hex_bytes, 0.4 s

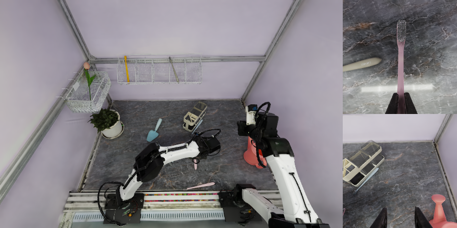R 364 596 419, 2 59 81, 100 0 -2, 36. L 141 813 348, 0 93 36, 100 1 -5, 9. Camera 884, 0 78 63, 100 0 0

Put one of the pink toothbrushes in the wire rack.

8008008008008008009B8A456CC6AB67A9237FEF33
